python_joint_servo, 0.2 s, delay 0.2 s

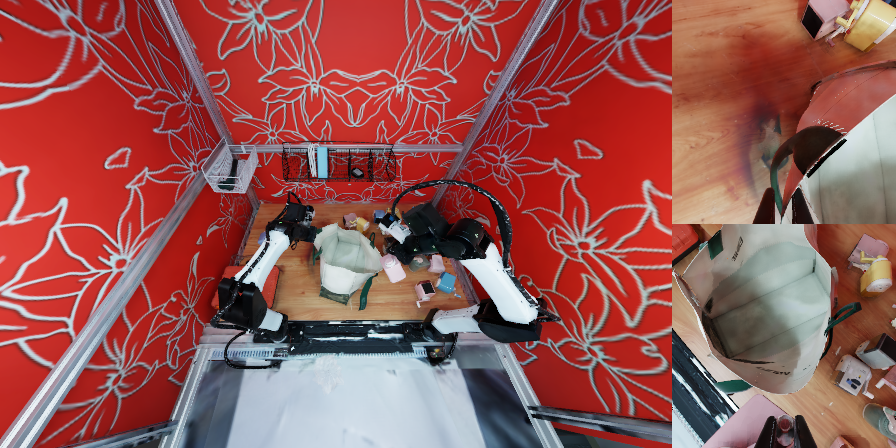R joints 46 77 108 -87 0 0, 186 -107 344, 38 41 -83, 73 -69 0, 10. L joints -14 82 75 -47 8 -1, 354 181 201, 50 -29 -81, -32 -94 14, 10. Camera -149 80 879, 64 -1 -77, -1 -100 1
right.servo_j([0.802, 1.343, 1.879, -1.524, -0.002, -0.003])
right.gripper.move(0.010)
left.servo_j([-0.241, 1.437, 1.301, -0.821, 0.147, -0.010])
left.gripper.move(0.010)

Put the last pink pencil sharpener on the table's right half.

right.servo_j([0.596, 0.889, 1.155, -1.115, 0.040, 0.021])
right.gripper.move(0.000)
left.servo_j([-0.122, 1.505, 1.466, -0.964, 0.162, 0.019])
left.gripper.move(0.000)
